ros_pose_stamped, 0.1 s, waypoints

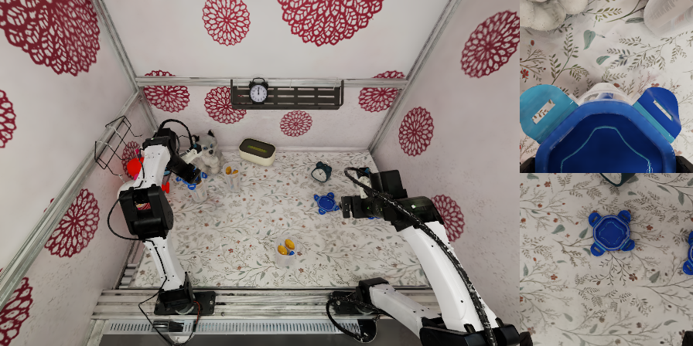R 247 -268 261, 57 5 -82, 9 -100 0, 92. L 444 342 172, 27 -19 -94, -56 -83 1, 85. Camera -130 53 879, 64 0 -77, 0 -100 0
right_pose: {position: {x: 0.2473, y: -0.2684, z: 0.2609}, orientation: {x: -0.953, y: -0.043, z: -0.299, w: 0.014}}
right_gripper: {position: 0.0920}
left_pose: {position: {x: 0.4443, y: 0.3416, z: 0.1722}, orientation: {x: 0.942, y: -0.290, z: 0.159, w: 0.053}}
left_gripper: {position: 0.0851}

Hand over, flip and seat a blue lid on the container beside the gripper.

right_pose: {position: {x: 0.2477, y: -0.2682, z: 0.2610}, orientation: {x: -0.955, y: -0.042, z: -0.295, w: 0.009}}
right_gripper: {position: 0.0930}
left_pose: {position: {x: 0.4498, y: 0.3396, z: 0.1644}, orientation: {x: 0.940, y: -0.292, z: 0.166, w: 0.052}}
left_gripper: {position: 0.0778}
